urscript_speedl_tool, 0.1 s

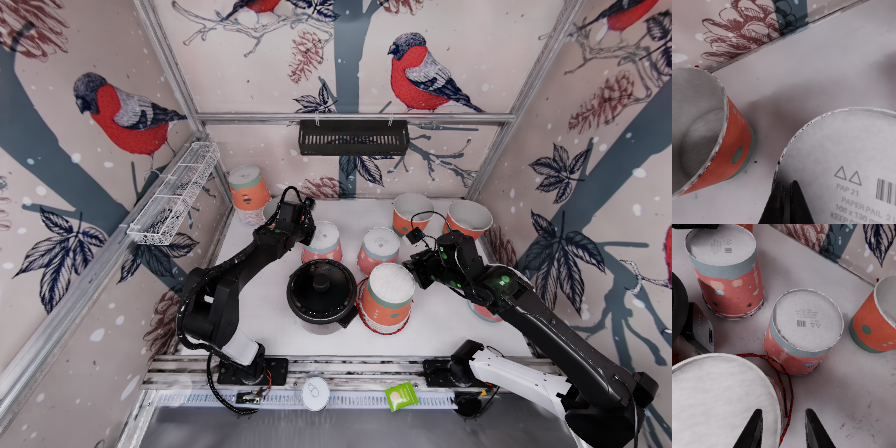R 209 603 382, -40 65 65, 80 -11 60, 27. L -106 681 574, 22 66 71, 91 13 -40, 3. Camera 849, 0 75 66, 100 0 0

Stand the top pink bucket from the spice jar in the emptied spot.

speedl(in_tool([0.000, 0.000, 0.000, 0.00, 0.00, 0.00]), a=5) # right
rq_move(179) # right
speedl(in_tool([-0.006, -0.001, 0.003, 0.00, 0.00, 0.00]), a=5) # left
rq_move(255) # left
